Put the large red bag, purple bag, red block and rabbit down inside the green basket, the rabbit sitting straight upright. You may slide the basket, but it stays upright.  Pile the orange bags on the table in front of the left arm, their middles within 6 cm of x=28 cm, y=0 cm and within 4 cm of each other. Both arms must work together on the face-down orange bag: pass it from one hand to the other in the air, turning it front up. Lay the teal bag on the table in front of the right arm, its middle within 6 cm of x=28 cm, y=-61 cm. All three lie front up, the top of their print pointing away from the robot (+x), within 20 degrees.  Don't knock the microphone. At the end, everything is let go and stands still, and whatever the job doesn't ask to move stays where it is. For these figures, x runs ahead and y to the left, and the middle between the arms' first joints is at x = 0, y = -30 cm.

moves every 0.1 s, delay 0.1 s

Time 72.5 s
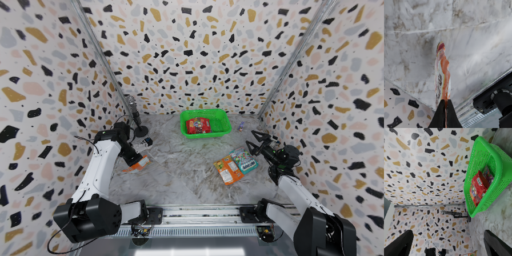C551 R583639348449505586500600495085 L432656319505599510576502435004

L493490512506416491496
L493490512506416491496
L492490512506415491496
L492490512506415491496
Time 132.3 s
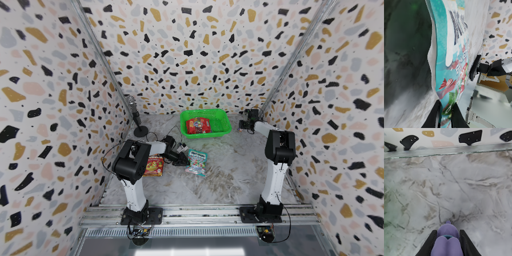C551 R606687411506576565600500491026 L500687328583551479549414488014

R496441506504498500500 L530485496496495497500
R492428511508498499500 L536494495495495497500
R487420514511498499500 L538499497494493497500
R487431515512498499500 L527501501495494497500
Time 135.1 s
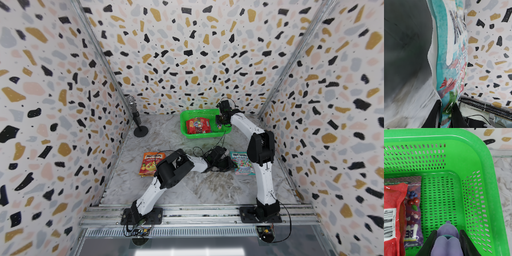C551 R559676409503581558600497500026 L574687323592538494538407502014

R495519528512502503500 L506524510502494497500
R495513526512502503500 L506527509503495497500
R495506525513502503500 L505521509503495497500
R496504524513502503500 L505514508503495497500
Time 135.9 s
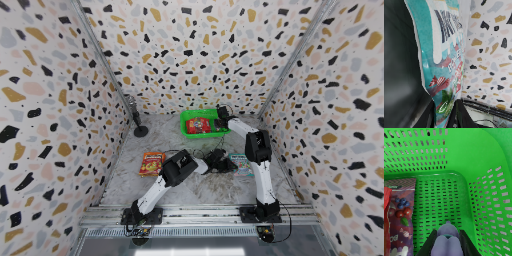C551 R558685413502578563600498499026 L575693324593536496536407501022

R498501512505502502500 L502509506501496499492
R498501513505502502500 L501508504500497500500
R498501512505502502500 L500505502
R498501509504501502500 L499502501
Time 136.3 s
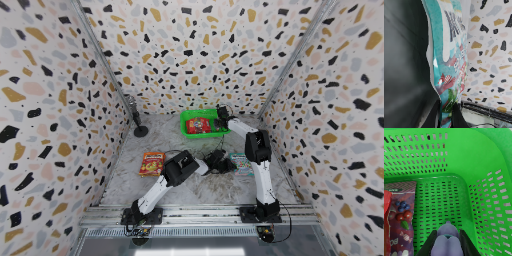C551 R557685414502576565600499498026 L576695325594534499534406501014

R499501506 L499503500
R499501503 L499503500
R499501501 L502501500500499503522
L505499500499498505522
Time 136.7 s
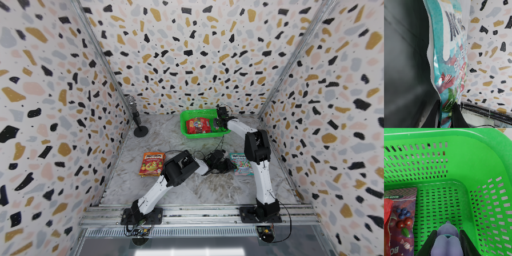C551 R557685416502574567600500498026 L576695326594535500535406501019

L505499499499498505512
R499502499 L502500498499499504500
R499501499 L489501497499500503500
R499501499 L479499498
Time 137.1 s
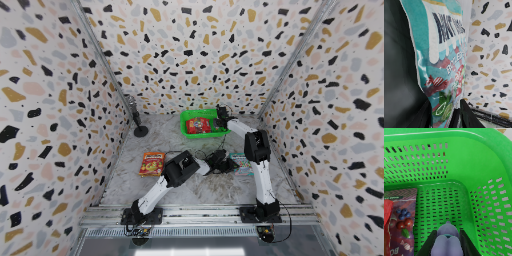C551 R557685416502574567600500497026 L578695326593537502537407502036

L472494497499500502506
L468490497498499504506
L472476500498497505511
L477463501499495505508
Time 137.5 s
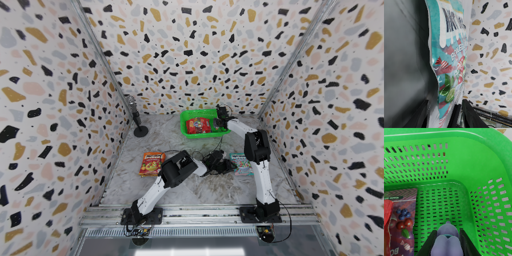C551 R557685416502574567600500497026 L572694325593538503537407503043

L484457500500495504500
L482452500500496503521
L479458498499497503521
L476468496497498504511
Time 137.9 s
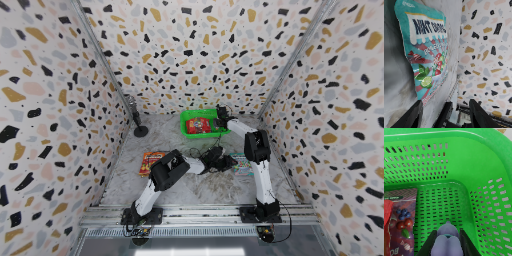C551 R557685416502574567600500497026 L569679325592538508538408503069

L480480497497498504500
L480484499497499504525
L480487498497499504525
L479485498497499504514
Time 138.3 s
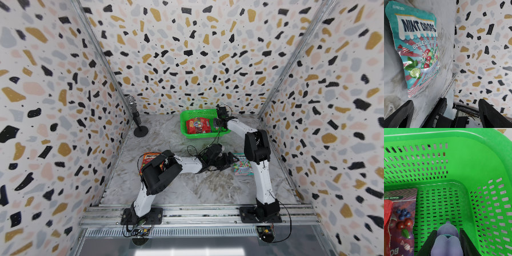C551 R557685416502574567600500497026 L565674325591540508540408504093

L481482498
L483482498
L483486498
L484489497
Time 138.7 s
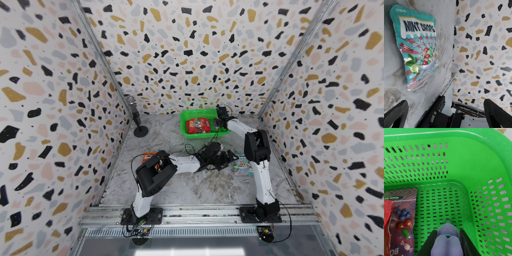C551 R557685416502574567600500497026 L563669325591540509540409505094

L484489498
L484487497
L486488497
R500501499500500500522 L487490497
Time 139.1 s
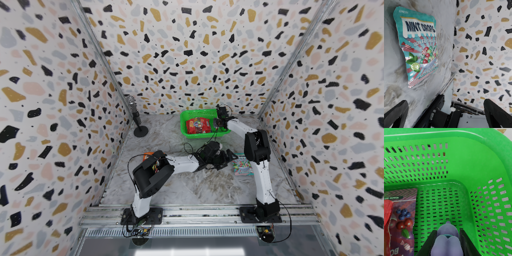C551 R557685416502574567600500497026 L561667325591541509541409506094

R500501499500500500522 L489493497
R500499500501500500514 L489494497
R501491504503501500500 L489494497
R500487506505501500500 L489494498
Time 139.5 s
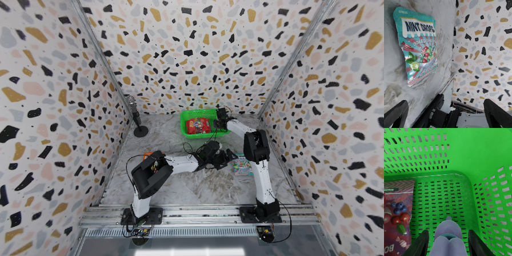C551 R557689414501577563600500499047 L561667325590542509542409506094

R500486506505501500500 L492493498
R501487506505501500500 L496495498
R501487506504501500500 L498499497
R501488504504501500500 L499503498
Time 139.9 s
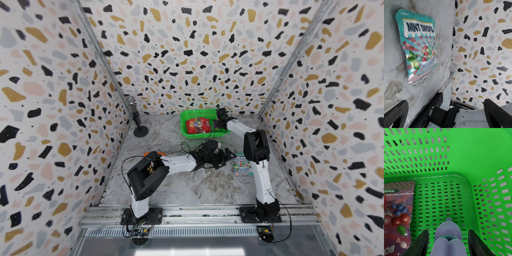C551 R557689415501577564600500498047 L559665325590542509541409506094

R500490503 L500503499
R500490502
R501492501
R500492500
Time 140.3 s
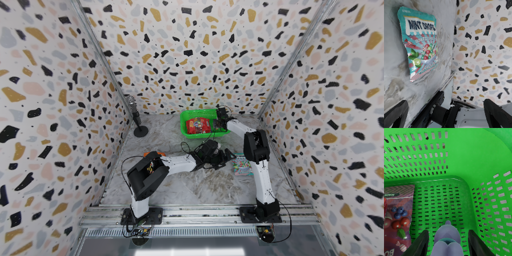C551 R557688416502575566600500498047 L558665324590542508542409506094

R500493500
R499494500
R500498500
hold
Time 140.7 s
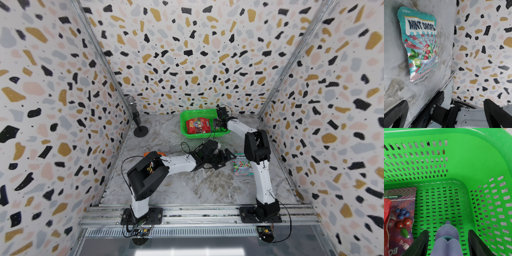C551 R557686416502574567600500497047 L558665324590542508542409506094

R501502500
R500502500
R500502500
R499502499
R500502500
R500502500
R500502500
R499502500
R499497495
R500492491
R500483483
R499472479
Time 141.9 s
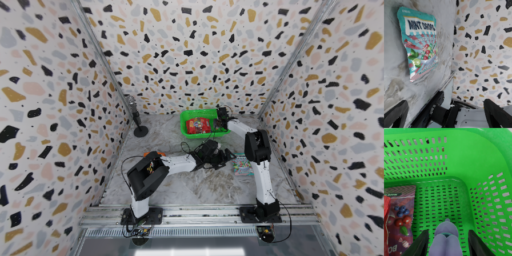C551 R558686414502575566600500497047 L559665324590542508542409506094

R498457474
R497448471
R497445466
R498447463
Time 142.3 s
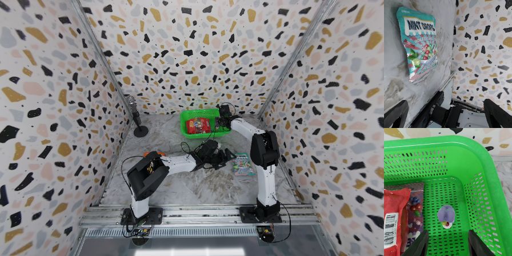C551 R557672407501573568600501498047 L559665324590542508542409506094

R500457454497500499521
R501467447495500498521
R501483451494501498538
R501492462495501498528
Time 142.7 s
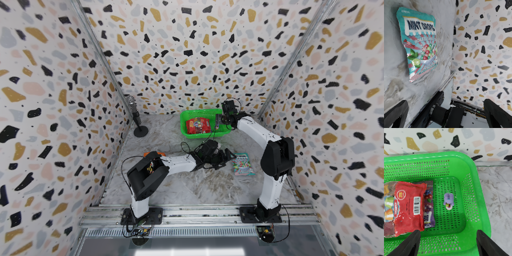C551 R556653393500572569600502499079 L559665324590542508542409506094

R501500473496501498515
R502505478496501498500
R502504482497501498500
R501500485
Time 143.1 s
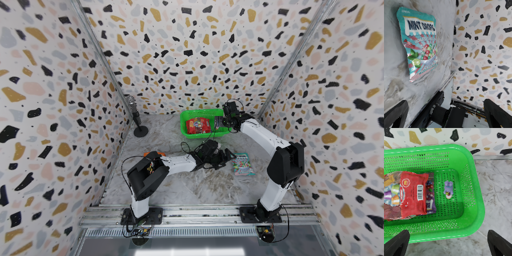C551 R557653387501574568600501498094 L559665324590542508542409506094

R500498487
R500498488
R500499487
R500500488
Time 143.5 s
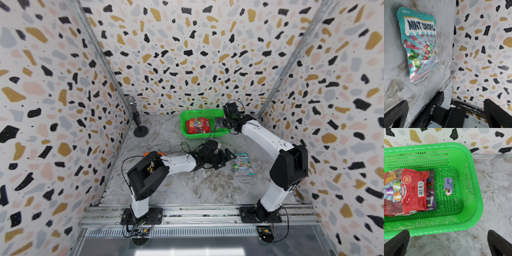C551 R557651384501573568600501498094 L559665324590542508542409506094

R500501490
R501503493
R501504494
R501504495
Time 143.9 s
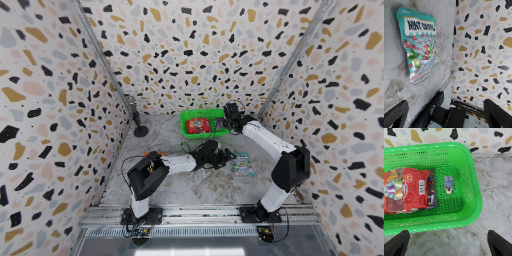C551 R556650382501573568600501498094 L559665324590542508542409506094

R501503496
R501503496
R500502496
R500502497
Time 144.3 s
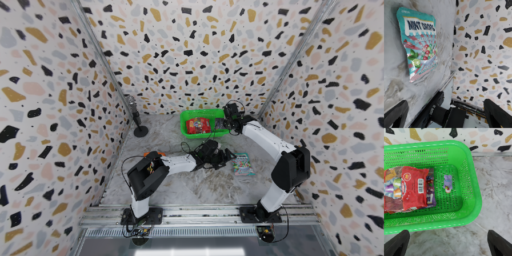C551 R557651382502574567600500497094 L559665324590542508542409506094

R500501498
hold
hold
hold
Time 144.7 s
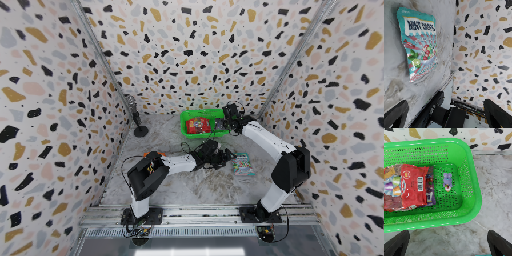C551 R557651381502574567600500498094 L559665324590542508542409506094

hold
hold
hold
hold
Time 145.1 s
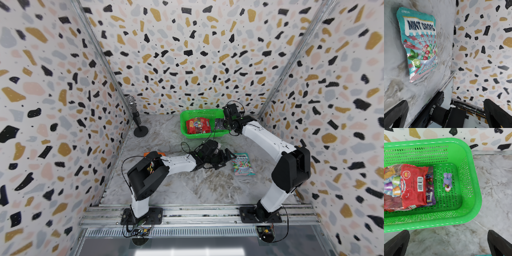C551 R557651381502574567600500498094 L559665324590542508542409506094

hold
hold
hold
hold
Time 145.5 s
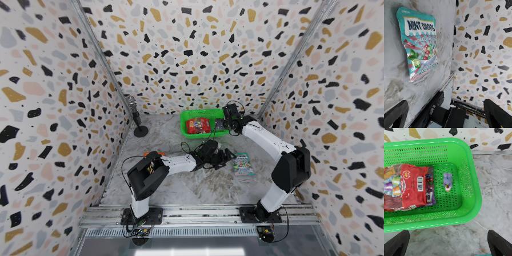C551 R557651381502574567600500498094 L559665324590542508542409506094

hold
hold
hold
hold
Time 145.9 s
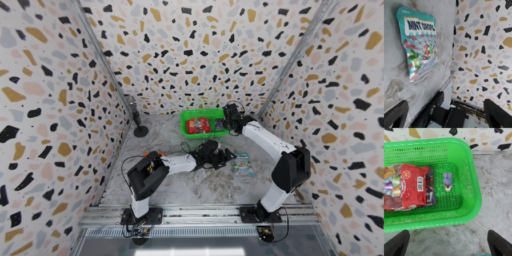C551 R557651381502574567600500498094 L559665324590542508542409506094

done
